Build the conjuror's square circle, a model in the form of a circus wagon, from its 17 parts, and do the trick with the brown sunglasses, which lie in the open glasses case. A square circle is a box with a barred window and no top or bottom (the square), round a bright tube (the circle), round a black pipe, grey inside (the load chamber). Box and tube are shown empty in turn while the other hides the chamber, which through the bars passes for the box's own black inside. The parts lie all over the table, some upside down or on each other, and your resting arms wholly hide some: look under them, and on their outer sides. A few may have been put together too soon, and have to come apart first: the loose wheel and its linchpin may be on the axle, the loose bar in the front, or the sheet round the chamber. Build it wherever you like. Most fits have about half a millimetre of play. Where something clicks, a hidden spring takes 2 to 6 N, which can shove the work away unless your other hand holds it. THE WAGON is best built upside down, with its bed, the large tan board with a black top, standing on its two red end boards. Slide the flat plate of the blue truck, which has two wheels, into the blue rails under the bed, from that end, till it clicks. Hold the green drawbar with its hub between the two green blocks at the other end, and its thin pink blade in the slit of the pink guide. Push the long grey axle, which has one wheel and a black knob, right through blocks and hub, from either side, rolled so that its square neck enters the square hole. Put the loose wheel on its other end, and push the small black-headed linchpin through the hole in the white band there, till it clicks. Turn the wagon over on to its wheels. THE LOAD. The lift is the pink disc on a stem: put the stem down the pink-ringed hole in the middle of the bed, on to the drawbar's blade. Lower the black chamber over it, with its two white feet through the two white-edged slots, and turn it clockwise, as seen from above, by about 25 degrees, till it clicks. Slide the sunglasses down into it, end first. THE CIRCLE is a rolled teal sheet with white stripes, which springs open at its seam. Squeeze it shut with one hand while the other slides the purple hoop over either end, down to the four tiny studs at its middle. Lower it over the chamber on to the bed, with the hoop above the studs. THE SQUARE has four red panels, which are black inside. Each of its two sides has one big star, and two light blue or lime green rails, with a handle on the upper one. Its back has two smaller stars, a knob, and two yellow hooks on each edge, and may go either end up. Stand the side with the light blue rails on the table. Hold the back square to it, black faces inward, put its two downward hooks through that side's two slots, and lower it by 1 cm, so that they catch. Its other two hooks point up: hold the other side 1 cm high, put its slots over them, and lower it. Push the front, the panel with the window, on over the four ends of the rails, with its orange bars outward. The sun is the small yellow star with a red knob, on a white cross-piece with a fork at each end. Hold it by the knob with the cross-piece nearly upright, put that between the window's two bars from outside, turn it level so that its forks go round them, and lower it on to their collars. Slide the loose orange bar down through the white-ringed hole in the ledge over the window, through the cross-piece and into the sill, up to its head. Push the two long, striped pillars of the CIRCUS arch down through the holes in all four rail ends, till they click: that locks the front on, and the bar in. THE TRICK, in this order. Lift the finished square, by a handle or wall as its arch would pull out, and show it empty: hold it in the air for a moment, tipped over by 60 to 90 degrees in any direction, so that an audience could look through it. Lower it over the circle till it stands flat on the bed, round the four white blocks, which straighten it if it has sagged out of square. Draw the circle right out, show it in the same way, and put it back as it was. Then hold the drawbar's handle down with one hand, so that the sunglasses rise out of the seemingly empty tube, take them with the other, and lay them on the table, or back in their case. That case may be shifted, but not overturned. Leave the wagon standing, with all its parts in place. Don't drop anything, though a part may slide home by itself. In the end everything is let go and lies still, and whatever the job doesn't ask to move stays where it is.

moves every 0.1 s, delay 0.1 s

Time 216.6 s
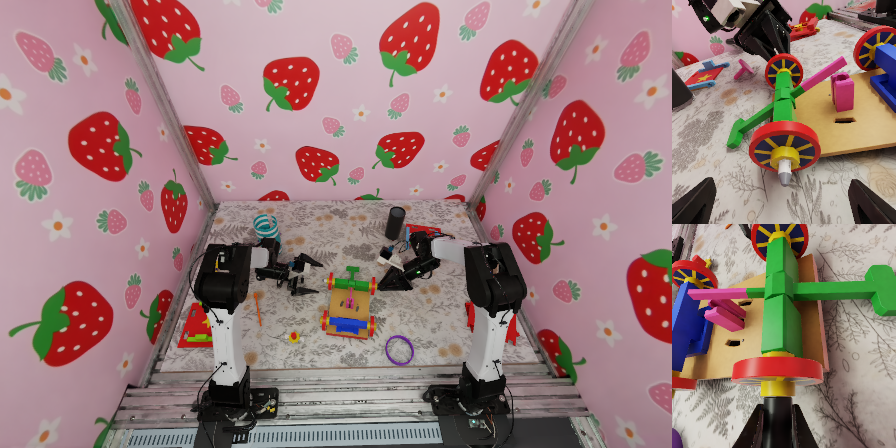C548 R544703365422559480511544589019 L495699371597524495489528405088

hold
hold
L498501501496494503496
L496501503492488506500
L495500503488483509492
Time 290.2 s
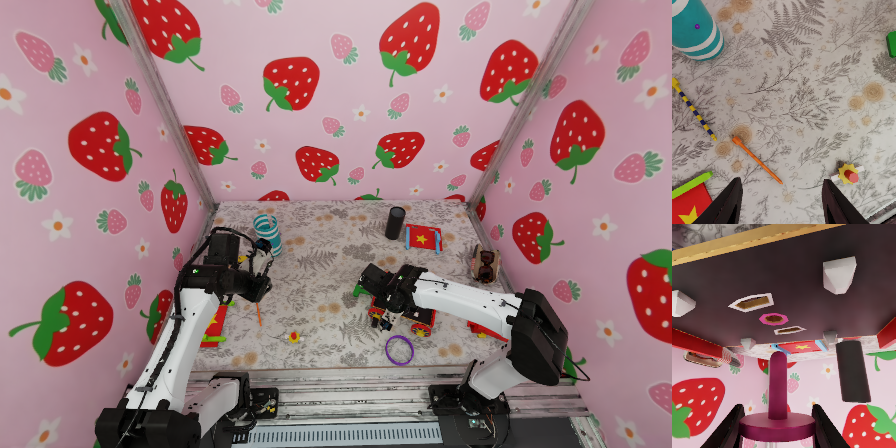C548 R564682355541569559418500557046 L457668349524585547588501452053

hold
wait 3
R500503500
R500506500
R499508500
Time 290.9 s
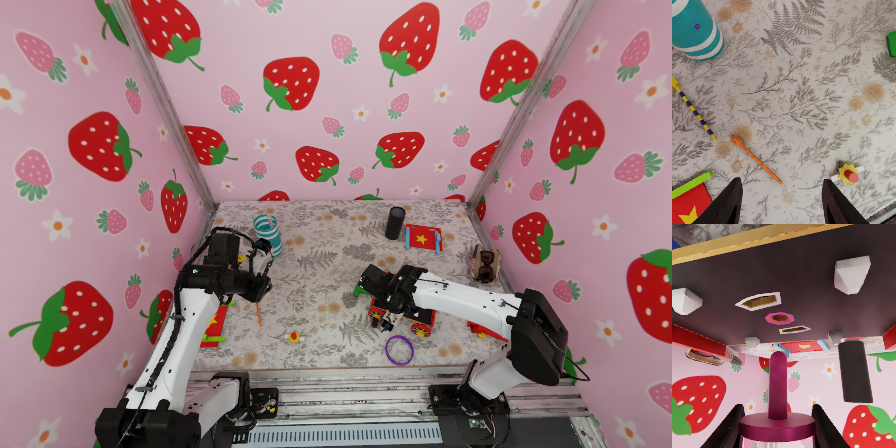C548 R564683354542569559418502557046 L457668349524585547588501452053

R498508501
R496509502
R496509502
R495507502
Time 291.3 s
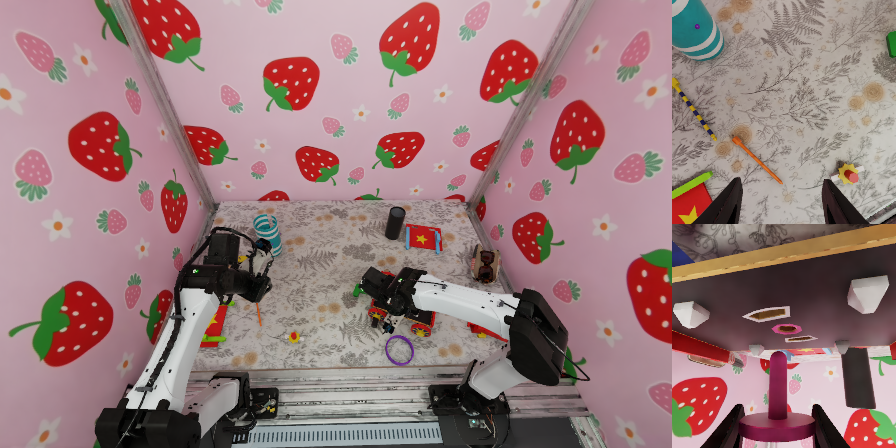C548 R565685354543569558418502557046 L457668349524585547588501452053

R495505502
R495504502
R496504502
R497504502
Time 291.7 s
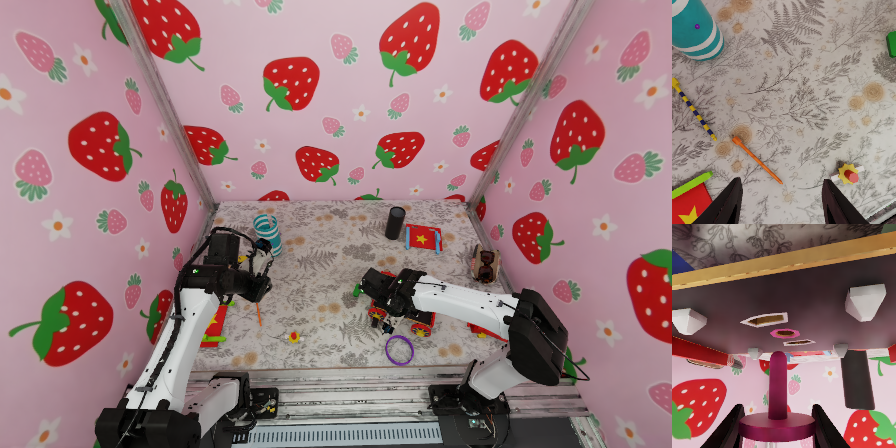C548 R565686354542569559418502557046 L457668349524585547588501452053

R497504502
R498504501
R499503500
hold
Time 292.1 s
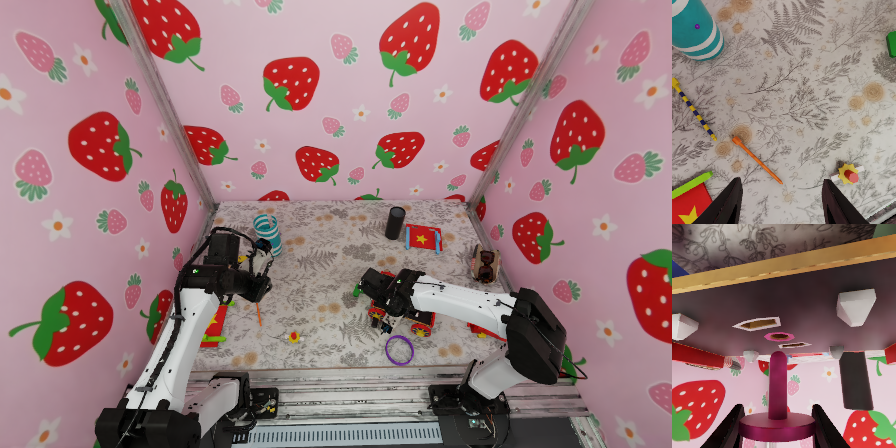C548 R564686354542569559418501557046 L457668349524585547588501452053

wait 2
R500504500
R500508500
R500512500
R500513501
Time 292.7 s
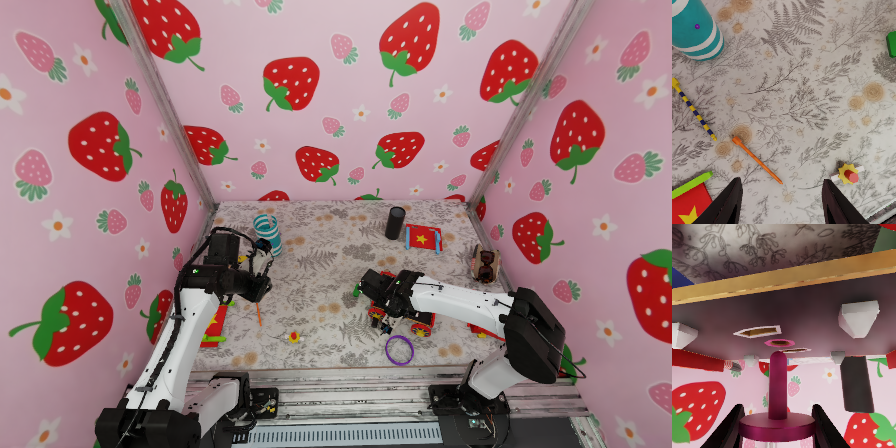C548 R564688354542569559418501557046 L457668349524585547588501452053

R499513501
R498513502
R499513501
R499512501
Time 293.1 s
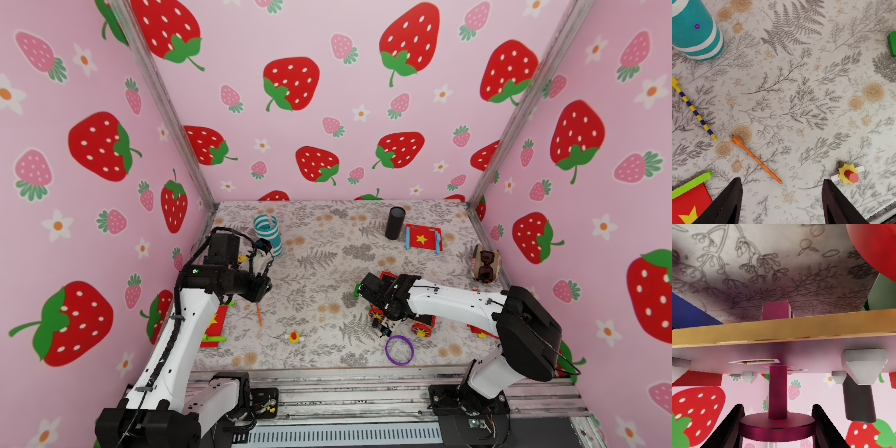C548 R564692354542569559418502557046 L457668349524585547588501452053

R499509501
R499509501
R499509501
R499509501
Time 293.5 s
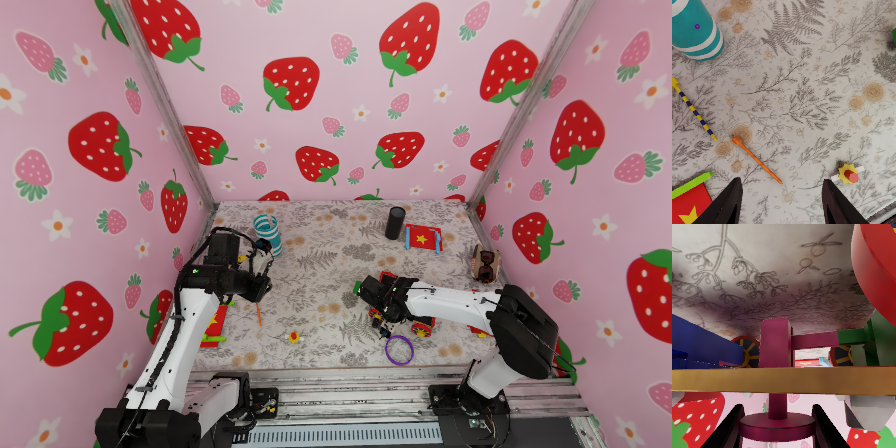C548 R564695354542569559418501557046 L457668349524585547588501452053

R499506501
R499503501
hold
hold
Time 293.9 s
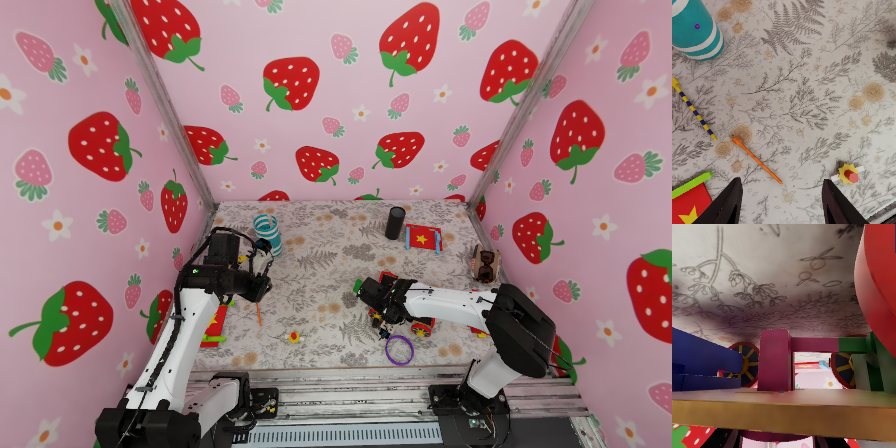C548 R564697354542569559418501557046 L457668349524585547588501452053

hold
hold
R500501500500500501530
R500501500500500501530
R500501500500500500527
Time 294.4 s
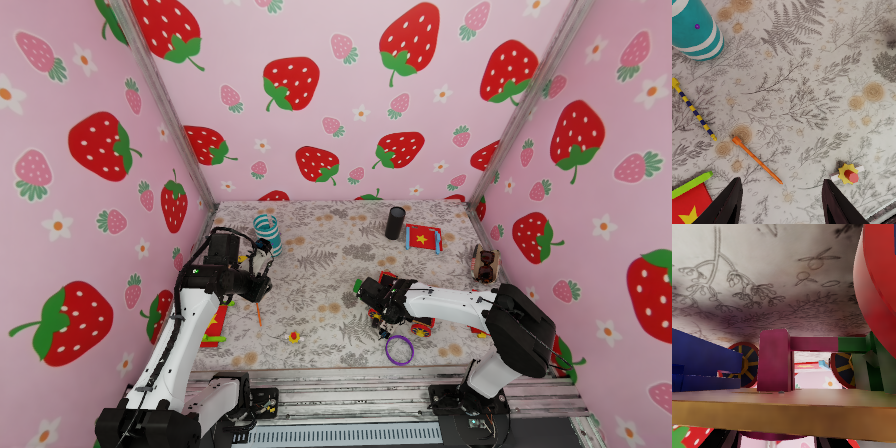C548 R564697354542569559418500557073 L457668349524585547588501452053

hold
hold
hold
hold
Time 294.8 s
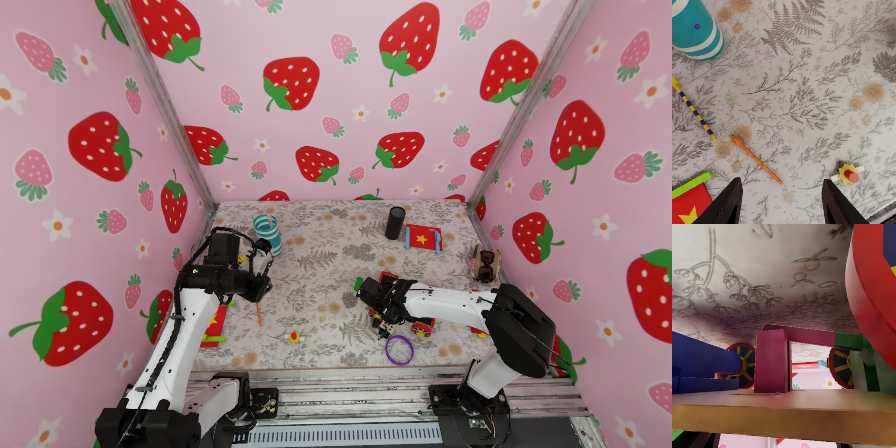C548 R564697355541569559418500557074 L457668349524585547588501452053

R499497497
R498493494
R492484487
R486474481
R487476485
R495483491
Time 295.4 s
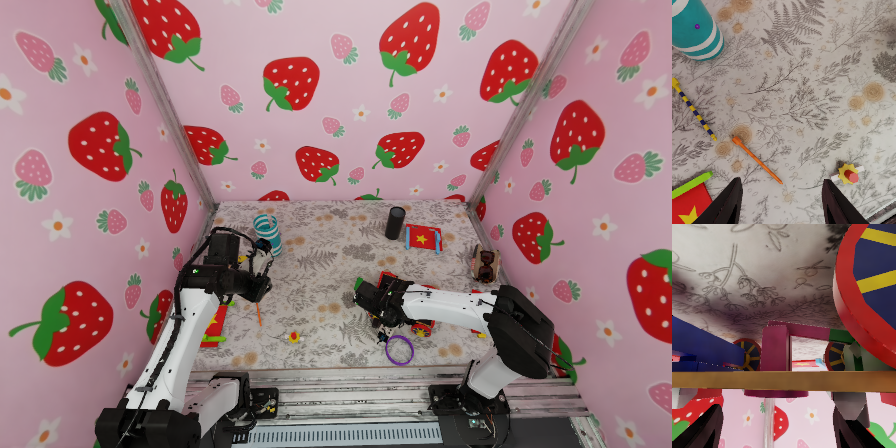C548 R560693351541569560417501555074 L457668349524585547588501452053

R503491495
R502493497
R499493499
R498493500
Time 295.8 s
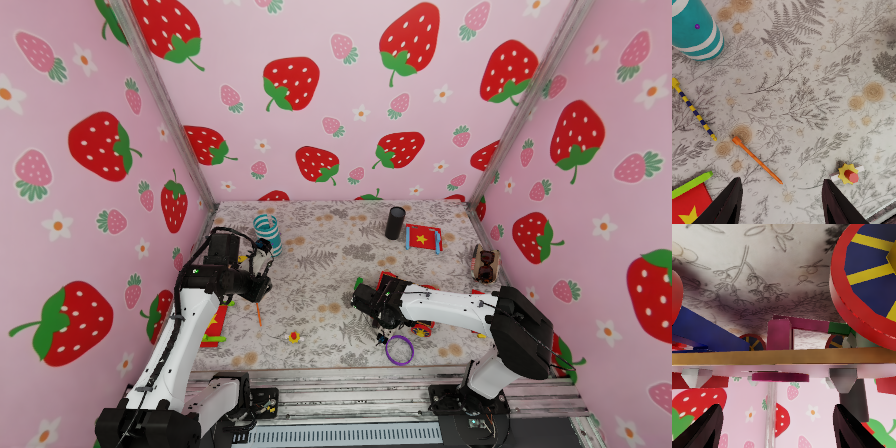C548 R561692349543569559418503557074 L457668349524585547588501452053

R497493500
R497495500
R498496500
R499498500
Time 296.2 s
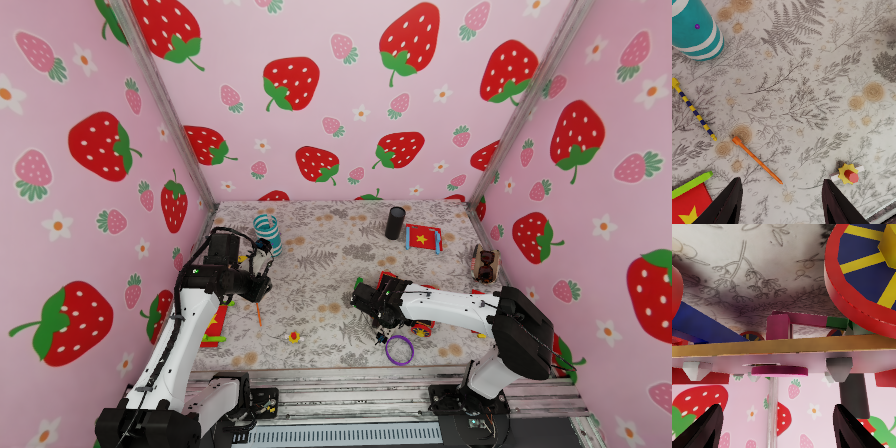C548 R561691349542569559418501557074 L457668349524585547588501452053

hold
hold
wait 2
R501486509501506505500
R503471518502513510500
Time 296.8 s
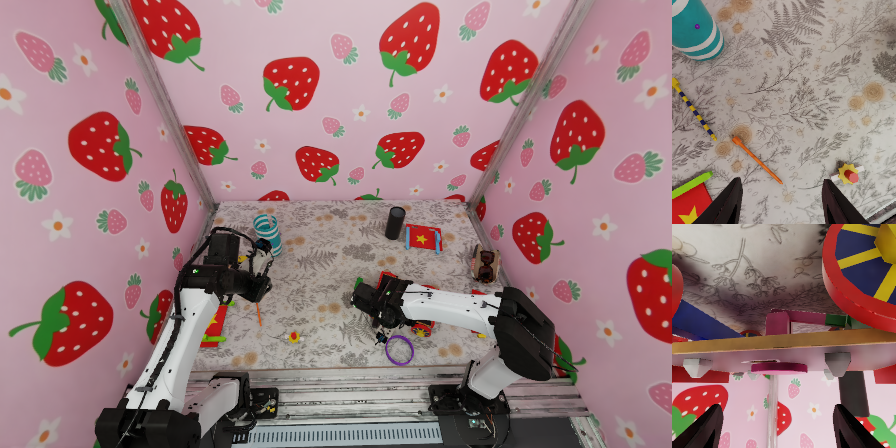C548 R561690349542569559418501557074 L457668349524585547588501452053

R504460524503518514500
R509457526503521515500
R510465521501520514500
R510471520500520514500
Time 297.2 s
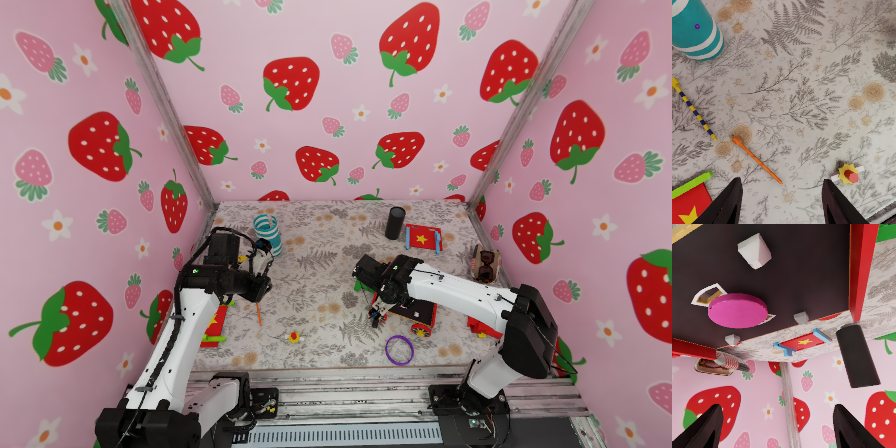C548 R559676358540572557430484569074 L457668349524585547588501452053

R509482520499520514500
R508490521499521513500
R506496522499521514500
R504498523499521514500
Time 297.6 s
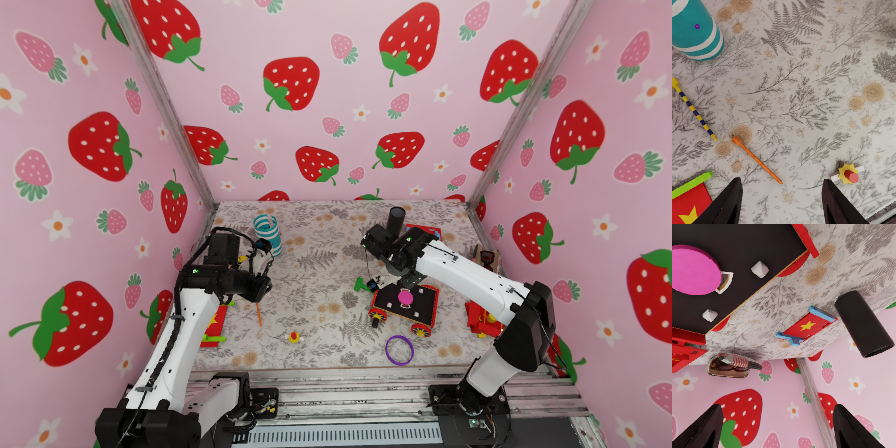C548 R561666366538577551449471581074 L457668349524585547588501452053

R503500525500521516500
R503502526501521516500
R502505526501521517500
R501506526501521517500
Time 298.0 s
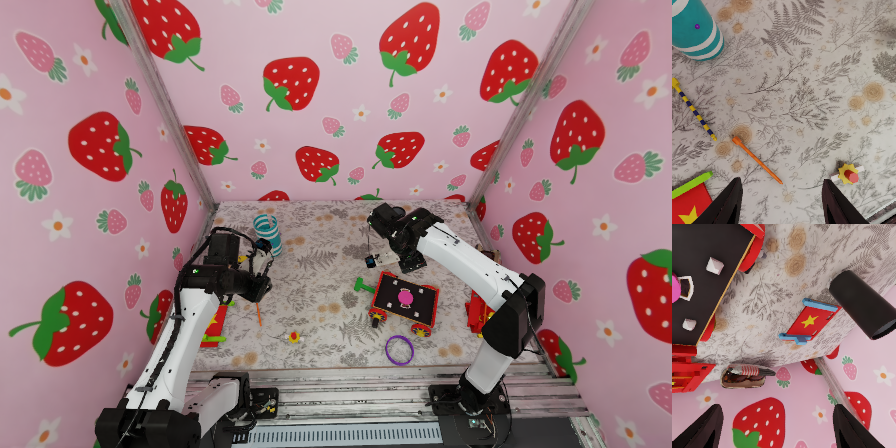C548 R562663373535582546472463588074 L457668349524585547588501452053

R500507528501522518500
R500508528501522518500
R500509529502522518500
R500510529502522518500
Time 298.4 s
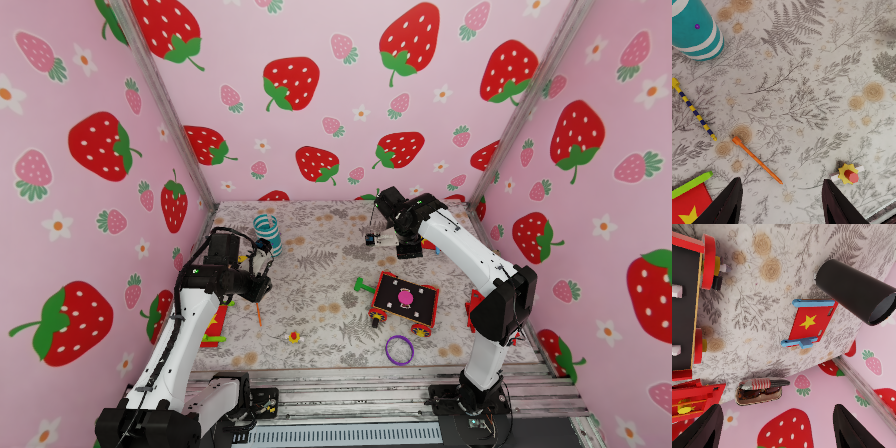C548 R563661383529586541500457590074 L457668349524585547588501452053

R500510529502522518500
R500510530502522519500
R500511531502522519500
R500511531502522519500
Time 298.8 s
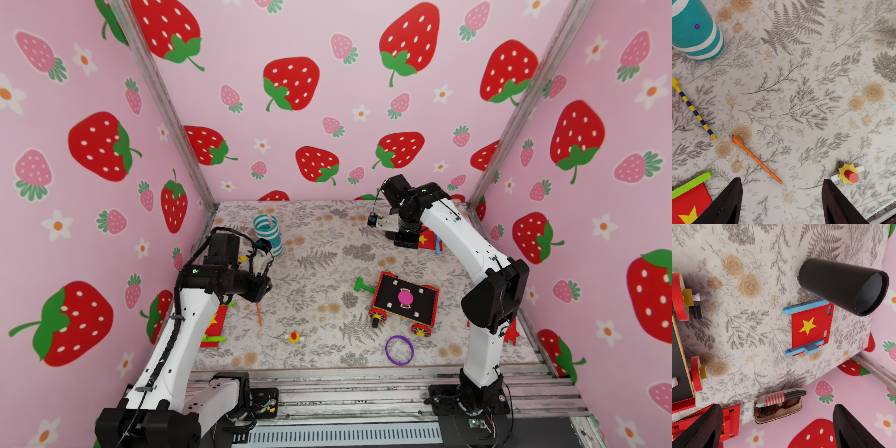C548 R564661389523589539523456587074 L457668349524585547588501452053

R499512532503522519500
R499513532503522519500
R499514533503522519500
R499513535503522520500
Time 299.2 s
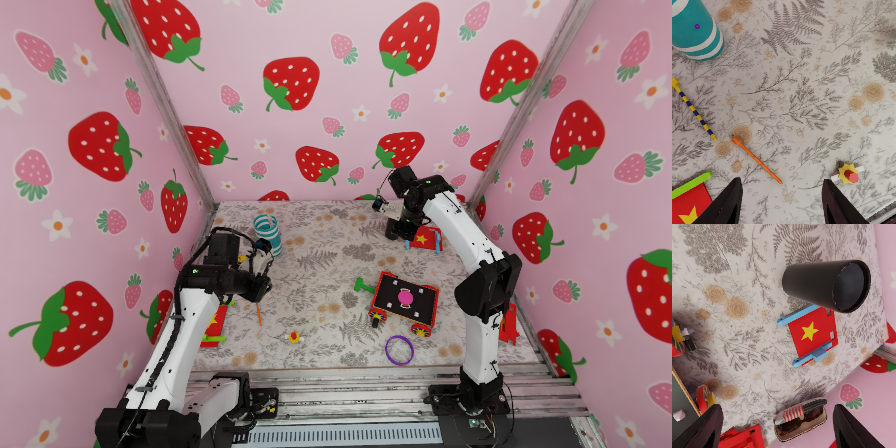C548 R565662397516591538547459578074 L457668349524585547588501452053

R499515536504522520506
R499516536504523520506
R499518536504523520505
R499518539505523521500
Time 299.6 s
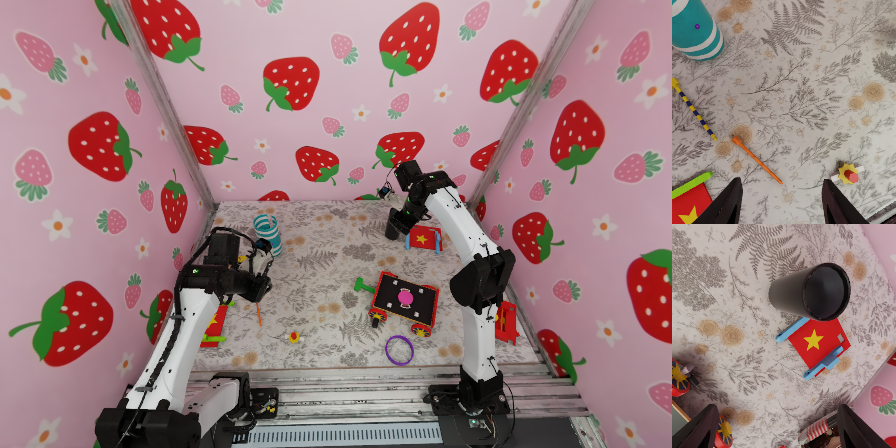C548 R565664405509592538569467565080 L457668349524585547588501452053

R499521540505523521500
R499523541506523521500
R499525541506521520506
R498525538506519518506
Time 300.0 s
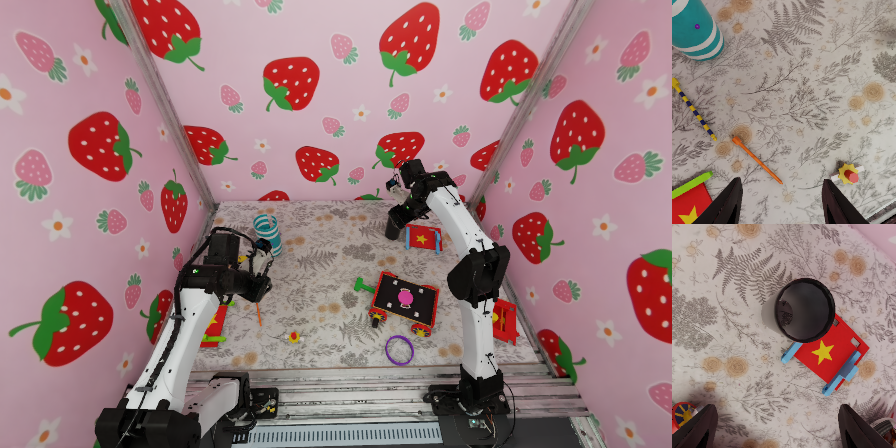C548 R566668413502592539586478547083 L457668349524585547588501452053

R499527533505516515500
R499526526503512511500
R500524524503510510500
R500522523503509509500
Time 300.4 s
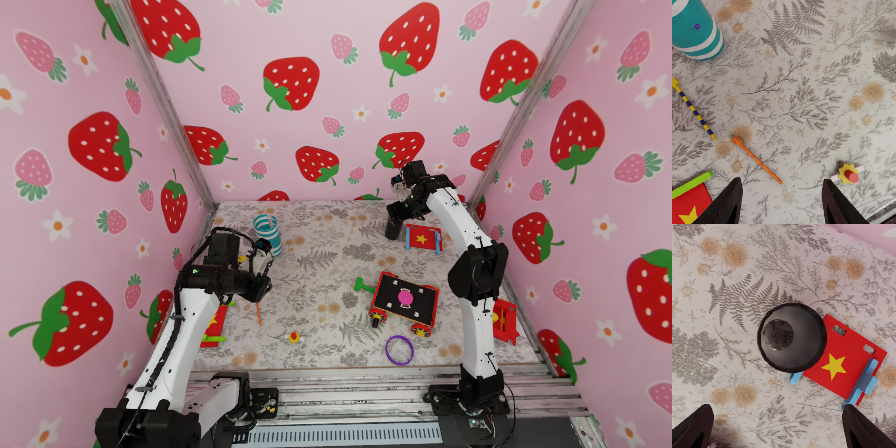C548 R565672419496590543594488533087 L457668349524585547588501452053

R502522522503509508500
R503522522502508507500
R503523521502507507500
R503523520502507507500
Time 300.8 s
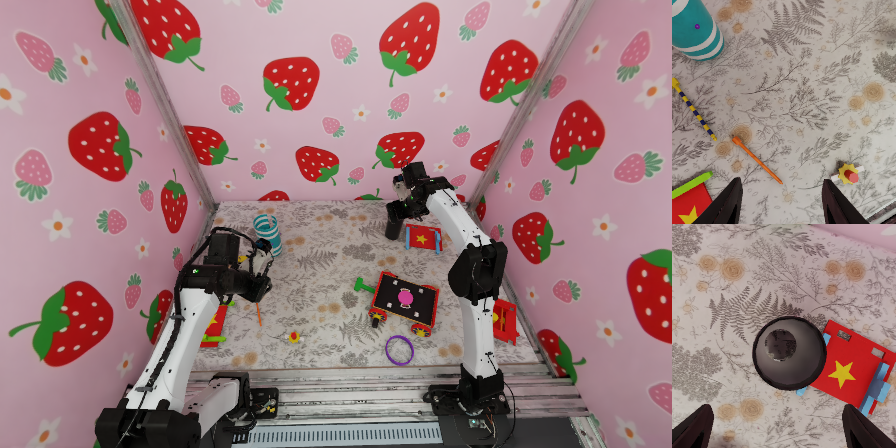C548 R565674422494589545596493526087 L457668349524585547588501452053

R503522520502507507500
R503519518502506505500
R502517516501504504500
R503517513501503503500
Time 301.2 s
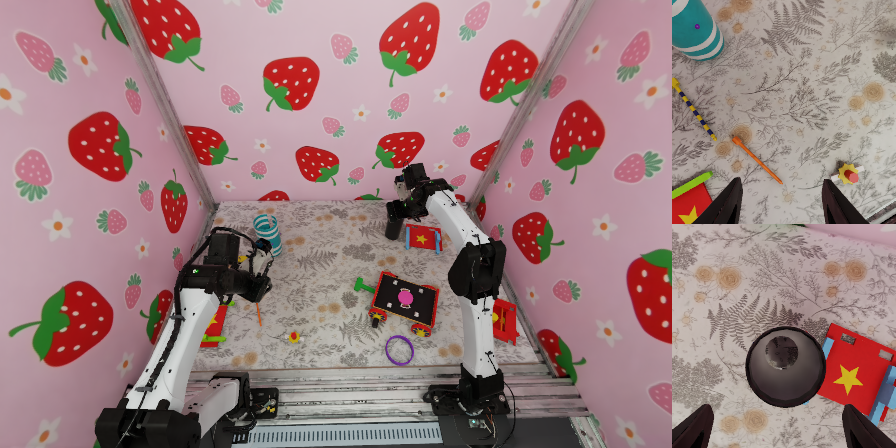C548 R565676424493588546597497522087 L457668349524585547588501452053

R503516512501502502500
R503514512501502502500
R504514512
R503514510
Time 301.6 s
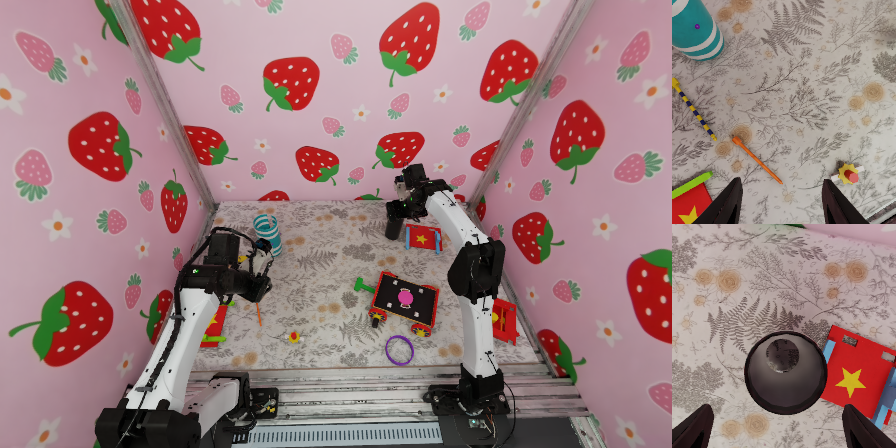C548 R565677425492588547598497521087 L457668349524585547588501452053

R502510507
R500504503
hold
hold
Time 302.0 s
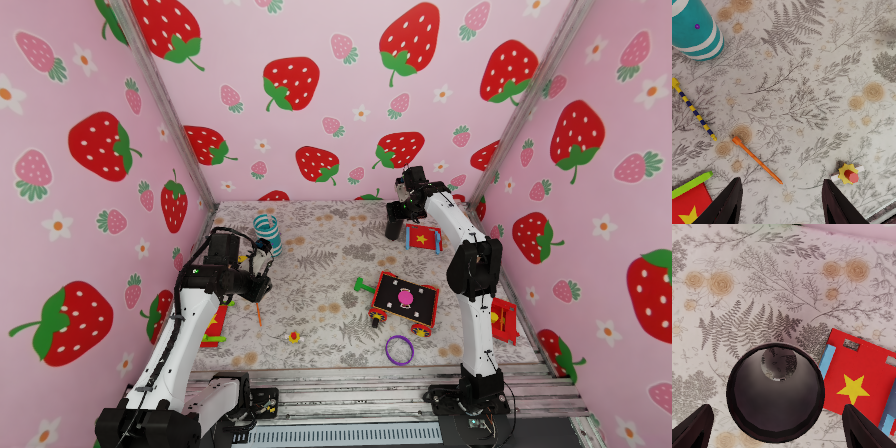C548 R566680427492588547598498520087 L457668349524585547588501452053

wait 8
R499506502
R498511505
R498515508
R497517510501500500500
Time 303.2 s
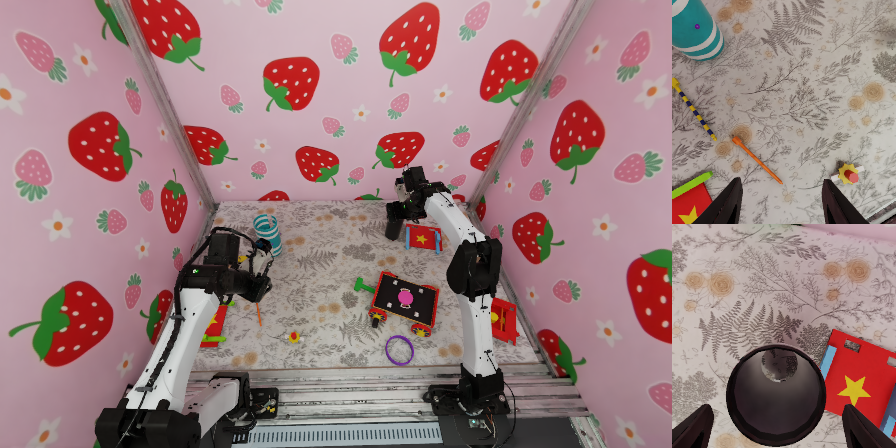C548 R566681427492588547598499520087 L457668349524585547588501453053

R498515509
R498513508
R499510509
R499511509
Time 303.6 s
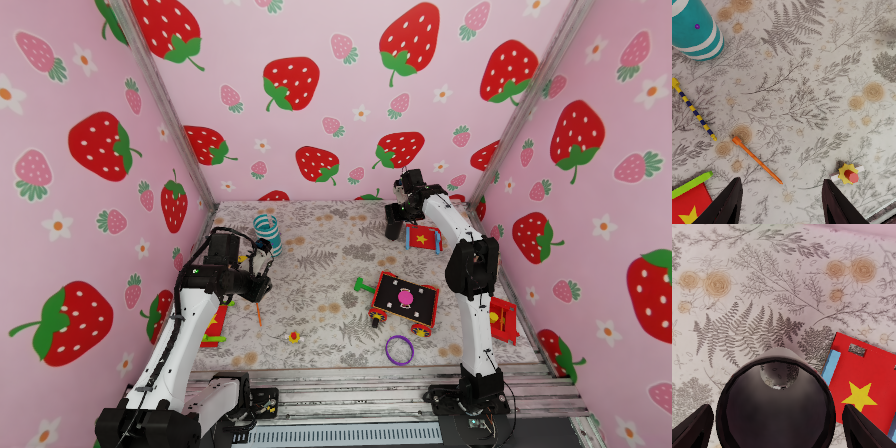C548 R566684429492588547598499520087 L457668349524585547588501453053

R499513509
R498514509
R498510508
R499506507
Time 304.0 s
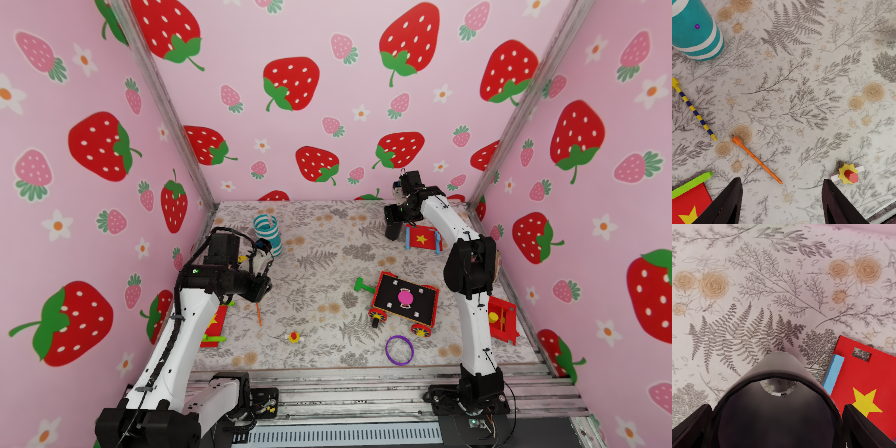C548 R565687430492588546598499520087 L457668349524585547588501453053

R499502506
R499501506
R499500506
R499501505
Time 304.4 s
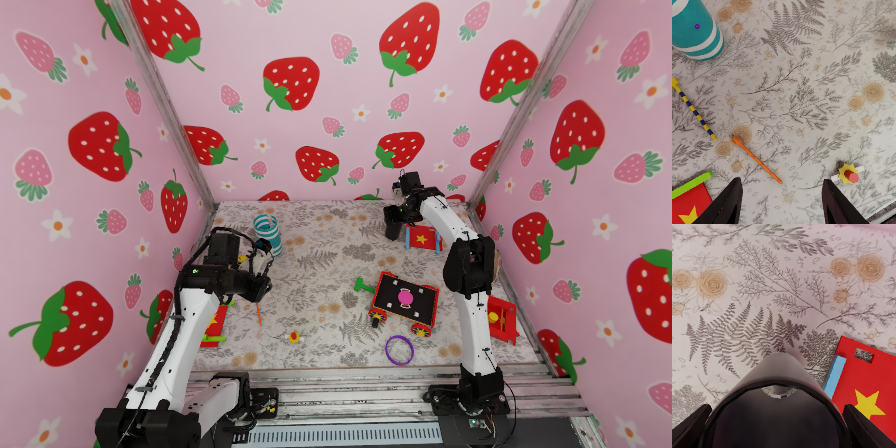C548 R565688430492588546598499520087 L457668349524585547588501453053

R499500505
R499499504
R499497503
R500496502
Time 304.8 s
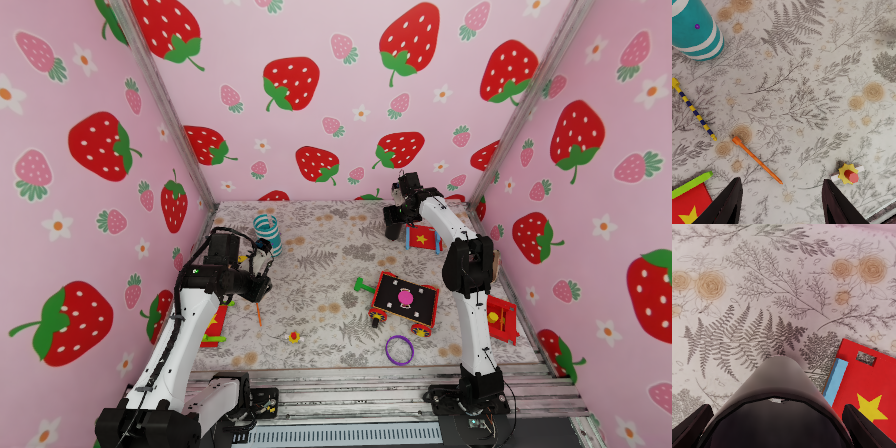C548 R565689431492588547598499520087 L457668349524585547588501453053

R500497501
hold
hold
hold
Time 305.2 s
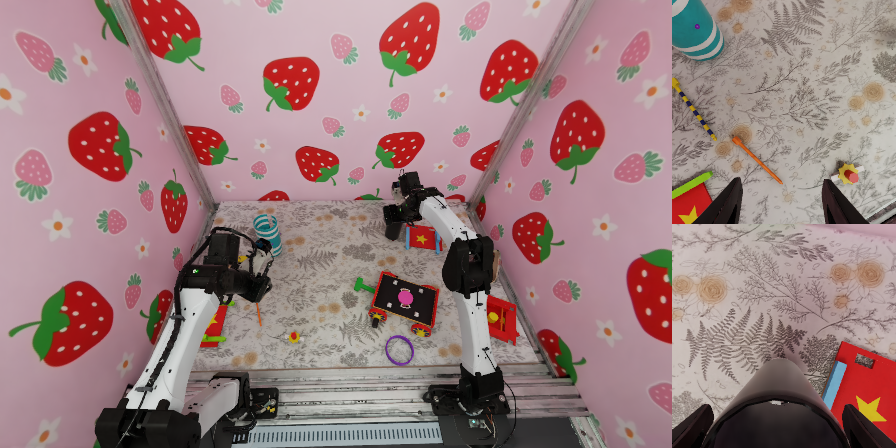C548 R565689431492588547598499520087 L457668349524585547588501453053

R500500499500500500460
R500500500500500500460
R500500499500500500460
R500500499500500500460
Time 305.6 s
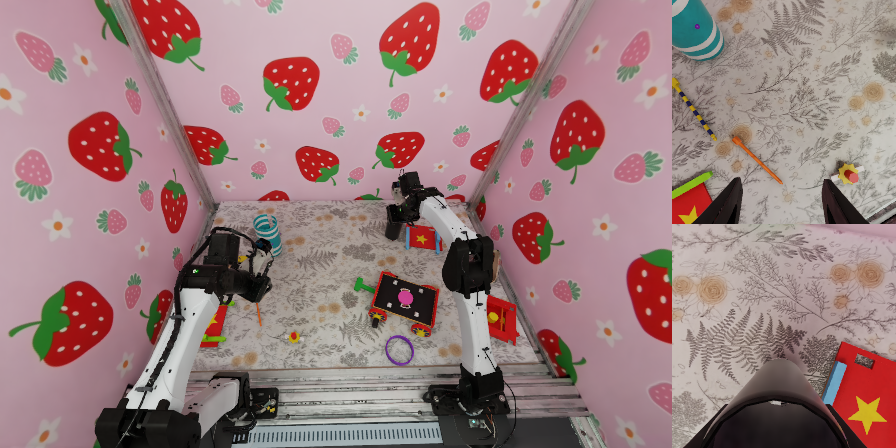C548 R565689431492588548598499520060 L457668349524585547588501453053

R500500499500500500460
R500500499500500500460
R500496499
R500493499
R501482499
R501471499
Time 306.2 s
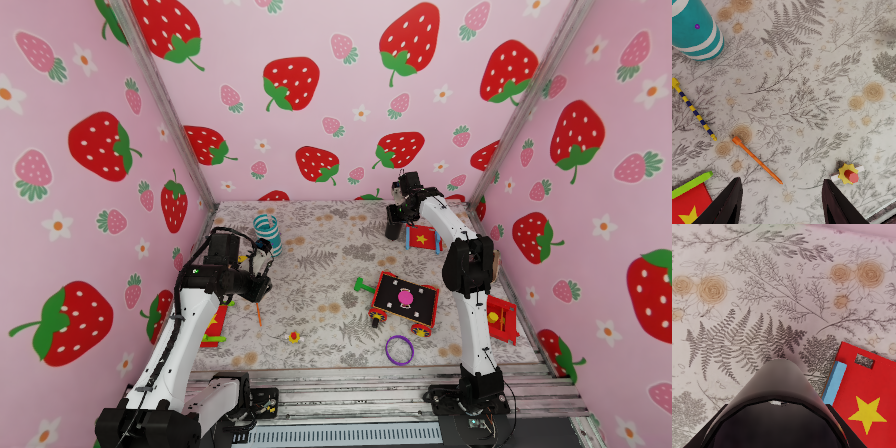C548 R565688431492588547598499520060 L457668349524585547588501453053

R500474500
R501487497
R501504494496500499490
R501508494495500499490
